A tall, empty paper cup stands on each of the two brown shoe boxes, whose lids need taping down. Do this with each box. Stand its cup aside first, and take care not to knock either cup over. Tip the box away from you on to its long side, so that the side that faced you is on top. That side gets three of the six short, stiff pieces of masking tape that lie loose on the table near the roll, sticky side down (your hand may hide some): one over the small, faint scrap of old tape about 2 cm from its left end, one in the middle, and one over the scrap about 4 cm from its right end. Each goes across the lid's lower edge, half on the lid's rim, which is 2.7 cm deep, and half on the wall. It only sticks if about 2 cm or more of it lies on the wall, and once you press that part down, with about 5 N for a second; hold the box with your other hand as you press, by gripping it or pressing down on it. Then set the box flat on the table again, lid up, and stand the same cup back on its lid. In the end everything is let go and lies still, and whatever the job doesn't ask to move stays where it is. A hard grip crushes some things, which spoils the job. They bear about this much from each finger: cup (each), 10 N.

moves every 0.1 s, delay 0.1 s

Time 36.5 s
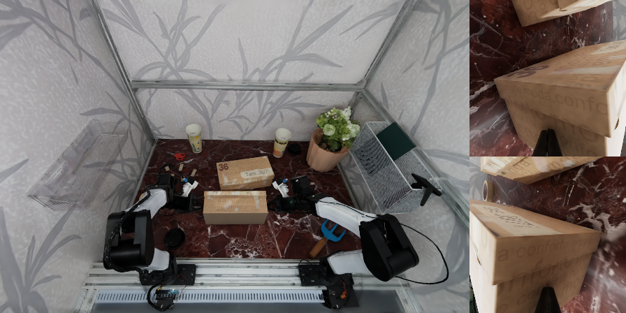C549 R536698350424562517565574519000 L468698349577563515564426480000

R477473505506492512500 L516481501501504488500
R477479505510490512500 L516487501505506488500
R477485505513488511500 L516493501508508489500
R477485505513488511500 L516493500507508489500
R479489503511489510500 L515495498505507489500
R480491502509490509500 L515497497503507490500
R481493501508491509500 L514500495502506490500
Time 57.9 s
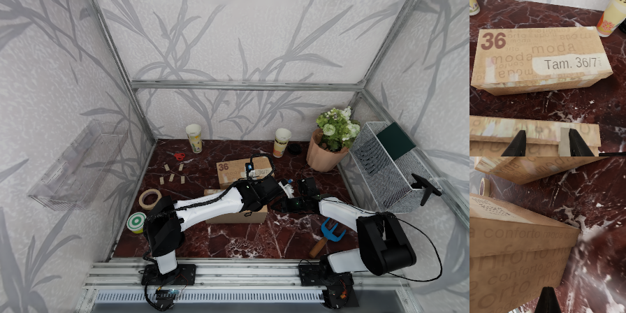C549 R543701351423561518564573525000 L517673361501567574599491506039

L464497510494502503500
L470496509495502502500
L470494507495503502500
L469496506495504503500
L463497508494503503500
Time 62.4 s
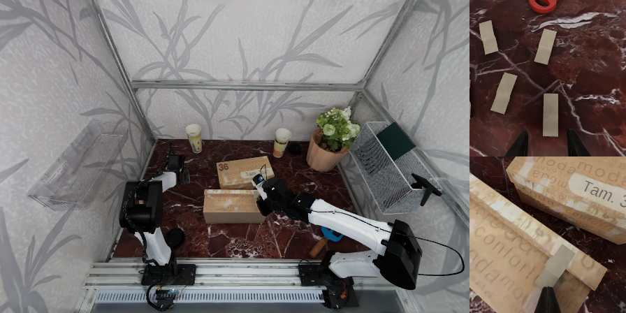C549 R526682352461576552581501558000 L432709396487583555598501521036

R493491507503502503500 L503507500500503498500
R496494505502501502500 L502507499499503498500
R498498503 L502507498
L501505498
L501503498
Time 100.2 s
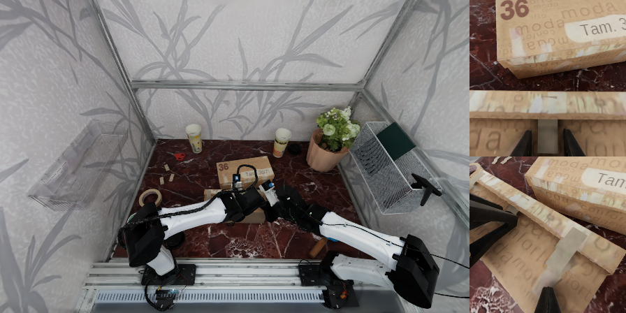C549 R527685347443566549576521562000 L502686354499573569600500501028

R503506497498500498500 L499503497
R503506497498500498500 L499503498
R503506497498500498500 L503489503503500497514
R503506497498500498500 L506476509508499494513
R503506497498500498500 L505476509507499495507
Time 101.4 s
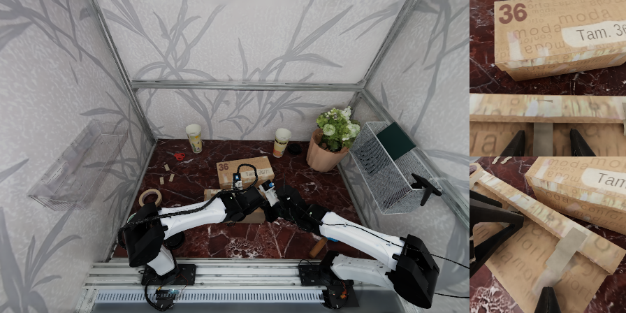C549 R527685347443566549576521562000 L504684355501571570600497501041

R503506497498500498500 L502487500503500498460
R503506497498500497500 L501497495501500500460
R503506497498500498500 L498509492497501503481
R503506497498500498500 L497516489494501505500
R503506497498500498500 L496516491494501504500
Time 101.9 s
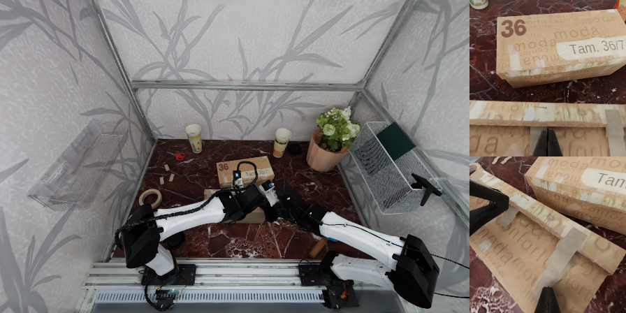C549 R527685347443566549576521562000 L504680355503568573600494501000

R503506497498500498500 L495518490493501505500
R503506497498500497500 L496521489493501505500
R503506497498500498500 L496521490493501504500
R503506497498500498500 L497522489492502504500
R503506498498500498500 L496525489492502505500
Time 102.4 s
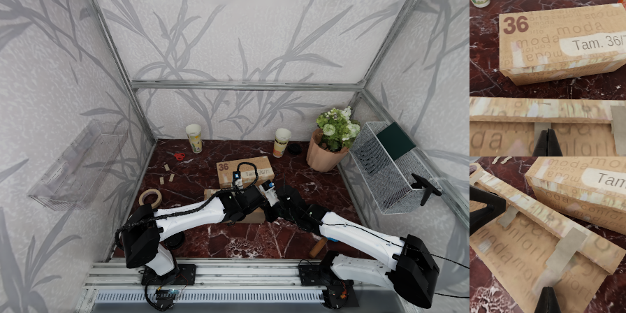C549 R527685347443566549576521562000 L504680355501569572600497501000

R503506497498500497500 L495528488491502505500
R503506497498500498500 L494529488490502506500
R503506497498500498500 L495530488490502506500
R503506497498500498500 L496527489491502506500
R503506497498500498500 L496526490492501505500
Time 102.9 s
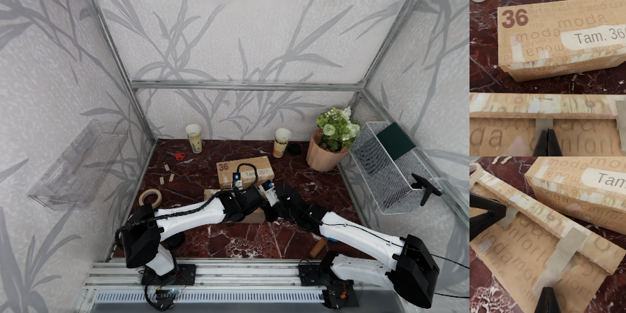C549 R527685347443566549576521562000 L503682354501571570600498501000

R503506497498500498500 L495524490492501505500
R503506497498500498500 L495523490493501505500
R503506497498500498500 L496523491493501505500
R503506497498500498500 L496523491493501505500
R503506497498500497500 L497519492494501504500
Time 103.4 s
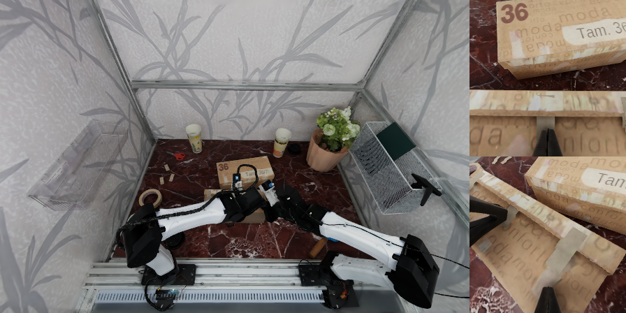C549 R527685347443566549576521562000 L503684353500573569600500500000

R503506497498500498500 L498512494496501502500
R503506497498500498500 L499512494496501502500
R503506497498500498500 L499511495496501502500
R503506497498500497500 L499511495496501502500
R503506497498500497500 L499511495496501502500
R503506497498500498500 L499511495496501502500
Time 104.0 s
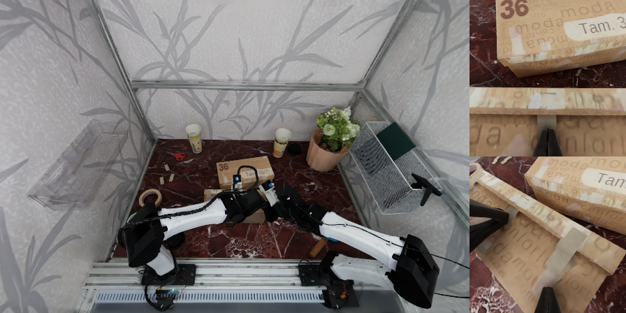C549 R527685347443566549576521562000 L503685353499573569600500501000

R503506498498500498500 L499511495496501502500
R503506498498500498500 L499511495496501502500
R503506497498500498500 L499511495496501502500
R503506497498500497500 L499511495496501502500
R503506497498500497500 L499511495496501502500
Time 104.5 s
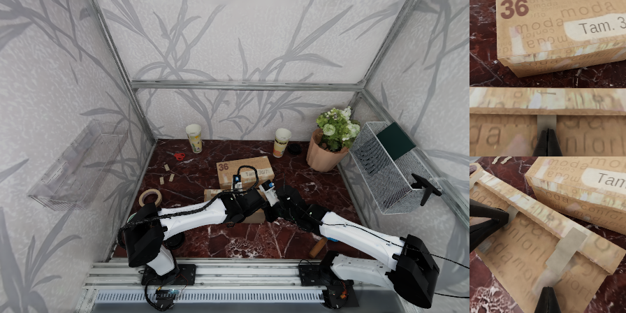C549 R527685347443566549576521562000 L503685353499573569600500501000

R503506497498500498500 L499511495496501502500
R503506498498500498500 L499511495496501502500
R503506497498500498500 L499511495496501502500
R503506497498500498500 L499511495496501502500
R499496501501500500500 L501499501500500499500
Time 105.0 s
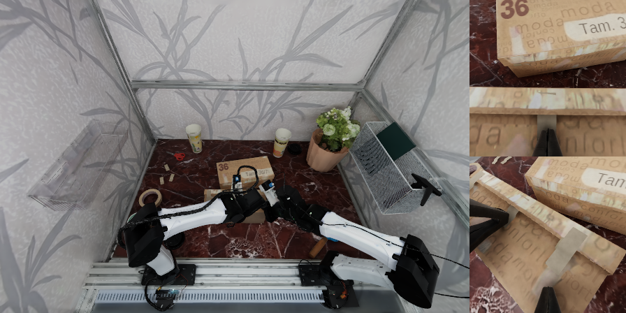C549 R527685347443566549576521562000 L503685353499573569600500501000

R496486504503500503500 L504488508504499496500
R492475507506499506500 L506477514508498493500
R489466511508499508500 L509467519511498491500
R489466510508499508500 L509467517511498491500
R489466510508500508500 L507469516510498492500
R489467511509500508500 L505471514509498494500
R489466511509500509500 L503472513509498495500
R490466511509500509500 L502472513509498495500
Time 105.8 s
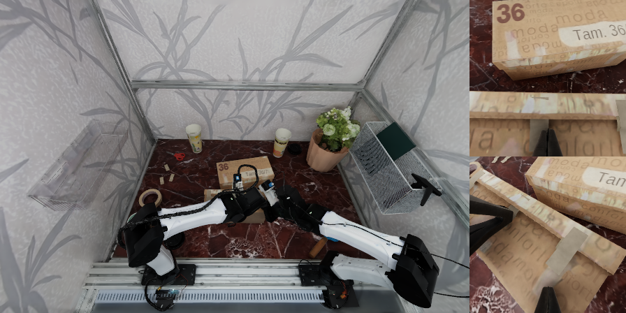C549 R527685347443566548576521562000 L504684354502571570600496501000

R489466511509500509500 L502473513509498495500
R498462510505501510500 L488469510505501492500
R508463508500501510500 L473468505501503490500
R517467505495501508500 L464473499496506489500
R522479499490500506500 L462487492492510490500
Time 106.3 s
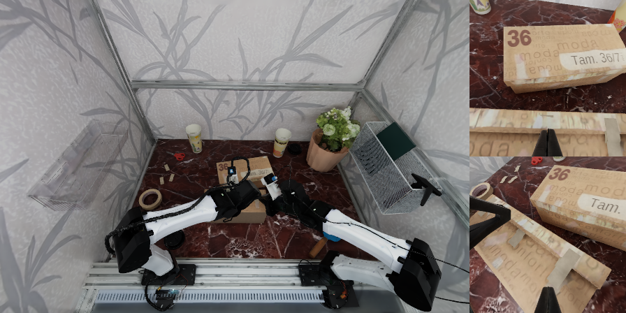C549 R528675351439559552575524561000 L500673358507566575599486502000

R524490494487499505500 L465501488488514492500
R525497491486498504500 L469508486487515494500
R524500490485498504500 L471510484486516493500
R522500491486497505500 L471512483486518492500
R520501491487496505500 L471515482486518491500
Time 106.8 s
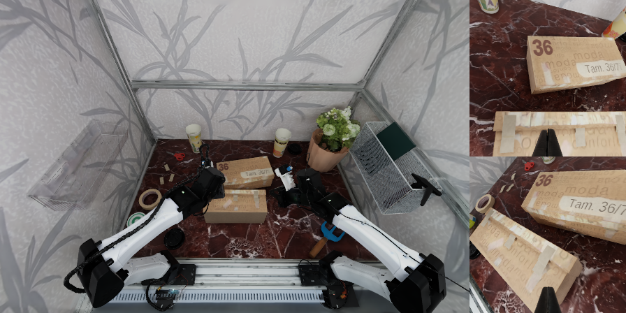C549 R538670353437561548576538553000 L481666358521569570596473498000

R518506491487496505500 L472516481486519490500
R515511490486496505500 L476516480486521488500
R512513491487496505500 L481516481487521488500
R505524491485496506500 L485522480486523485500
R498532491484497507500 L489527479486525483500
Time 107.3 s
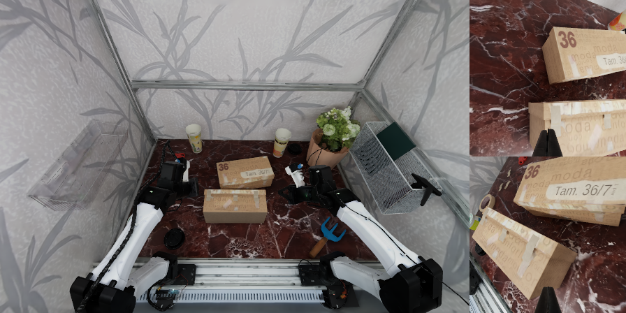C549 R547672354434563541575550544000 L461668357533574559593463495000

R492543490482497508500 L496538481485525480500
R491550490481499508500 L505546481485526478500
R493535493486500507500 L515533483490522481500
R493527496489500507500 L520530486494519482500
R492524497491501508500 L522528489496516482500
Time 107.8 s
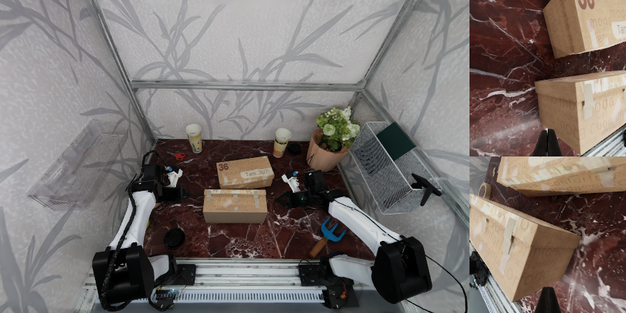C549 R546686352430566527571562533000 L454682354553576537584447488000

R492529496490501507500 L521534491494514482500
R495525494490501506500 L516526494496510485500
R495519495492500505500 L515519496498508487500
R495515495494500505500 L514514497500507487500
R496518494493500505500 L514517497497507487500
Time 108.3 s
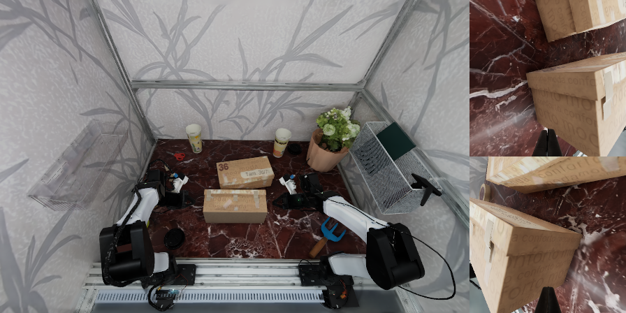C549 R544694353427564523568568527000 L458693352565571525576437482000

R496519492492500504500 L514517495496506488500
R497516492493500504500 L513513494497505489500
R497513492494500503500 L512509494498504489500
R498512492494499503500 L512508493497504489500
R498513492494499503500 L512509493496503489500
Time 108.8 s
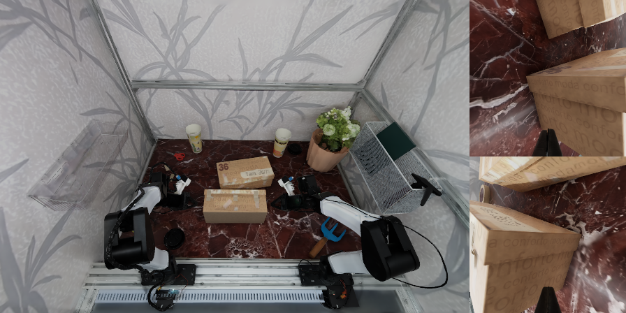C549 R543698353425563521566571523000 L459699353570569521572434479000

R498514491494499503500 L512509492496503490500
R498513491494499503500 L511508492496503490500
R499511491495499502500 L511505492497502490500
R499509491495499502500 L510502492497502491500
R500507490496499502500 L510500492497501491500
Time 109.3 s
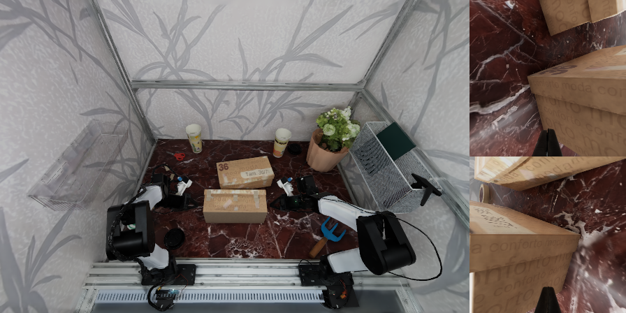C549 R542700353424562520565573521000 L460702353572567519570432479000

R500507490496499501500 L510499492497501491500
R500508490496499501500 L510499492497501491500
R500508490495500501500 L510500492497501492500
R500507491496500501500 L508500493497501493500
R500504495 L506499495498501495500
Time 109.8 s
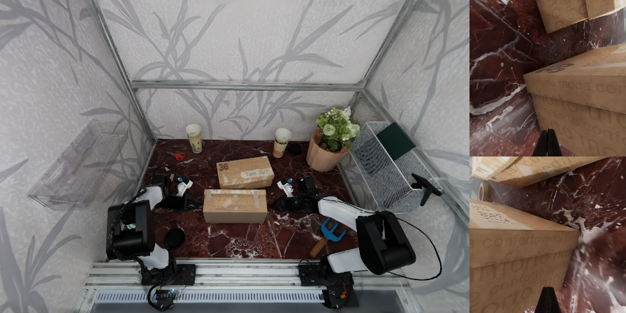C549 R542701352424562518565573520000 L461703352574565517567429479000

R500501498 L504498497499500496500
L502498497
L501500498
hold
hold
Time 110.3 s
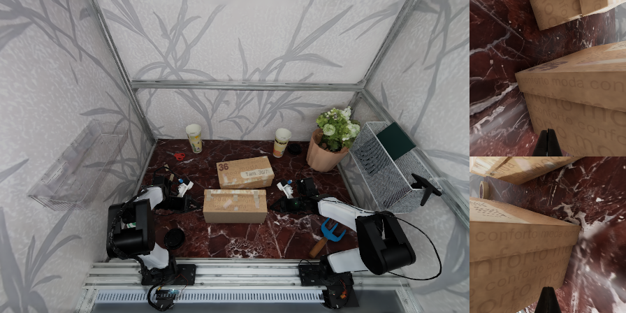C549 R542702351423562517564574519000 L462702351577561516564426479000

hold
R493501503 L505501501
R485502507 L512501502
R482502507 L516501502
R482499507 L517499503
R484490508504499502500 L515494503502501499500
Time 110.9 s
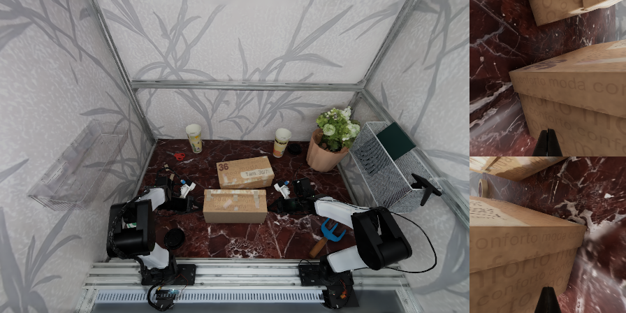C549 R539704350423562515564575517000 L465704350578561514563425481000

R483484507506498504500 L514490502502502496500
R481480507507495507500 L515487501502503493500
R478475505507493509500 L518485499502503491500
R479469506508493509500 L518478500502503491500
R479461506509493510500 L518472500503504491500
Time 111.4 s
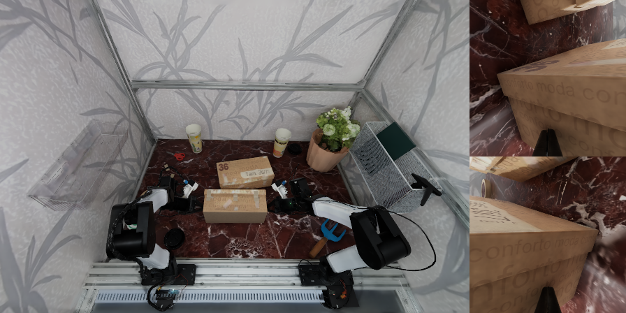C549 R536703351422561515563576518000 L468703350578560514562424481000

R479455506515489509500 L517466499510508492500
R479450504522485508500 L517461499516512493500
R479446502528482507500 L517460498522515494500
R479446500532479506500 L518461497525517494500
R479449498533478506500 L518464496526518495500
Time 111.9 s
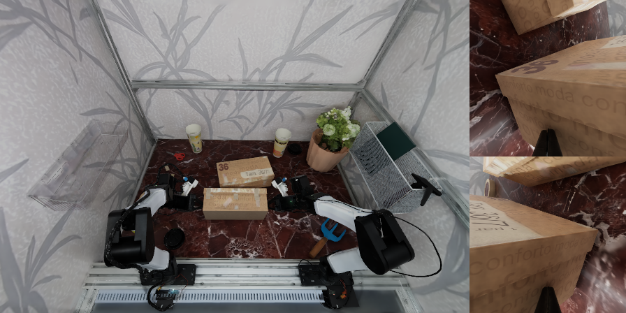C549 R536698352422560518563573527000 L468698351578560517562428470000

R479453497533477505500 L517466496526518495500
R478457495533477505500 L517469496527519495500
R478460495533477504500 L517471496528519495500
R477461494534477504500 L517473495528519495500
R477463492534476504500 L517475494528519495500
